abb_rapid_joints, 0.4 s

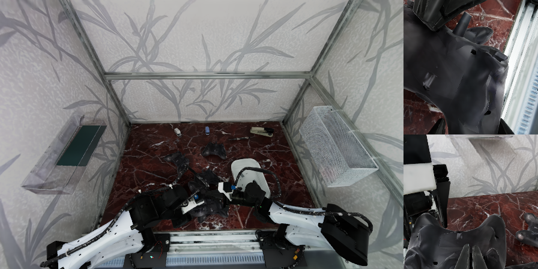R joints 52 72 19 48 -28 -1, 153 28 201, 16 98 -7, 99 -16 -2, 2. L joints -59 48 48 -59 6 7, 93 110 177, 17 -50 -85, -93 -36 2, 51. Camera -82 64 912, 62 -2 -79, -2 -100 0
T_ROB_R: MoveAbsJ [52.1,71.6,19.1,47.7,-28.3,-1.4], vmax, fine, tool0;
T_ROB_R: g_MoveTo 1.9;
T_ROB_L: MoveAbsJ [-58.8,47.8,48.5,-59.3,6.0,7.1], vmax, fine, tool0;
T_ROB_L: g_MoveTo 51.0;

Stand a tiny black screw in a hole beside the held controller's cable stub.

T_ROB_R: MoveAbsJ [52.2,71.8,18.6,47.7,-28.2,-1.7], vmax, fine, tool0;
T_ROB_R: g_MoveTo 0.0;
T_ROB_L: MoveAbsJ [-59.1,47.9,48.3,-59.2,5.8,6.8], vmax, fine, tool0;
T_ROB_L: g_MoveTo 9.8;
